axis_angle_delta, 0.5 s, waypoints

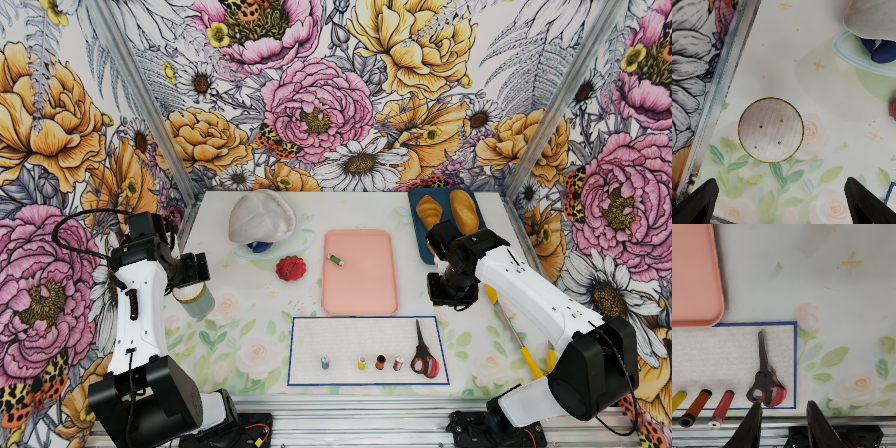R 247 -202 141, 7 0 -100, -3 -100 -1, 33. L 285 420 194, 38 13 -92, 34 -94 0, 92. Camera -131 53 886, 65 0 -76, 0 -100 -1

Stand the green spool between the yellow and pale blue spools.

right position: 1.3 -1.7 0.9; rotation: -0.04 -0.95 0.30 5.7; gripper: 3.4
left position: 0.0 0.0 0.0; gripper: 9.3
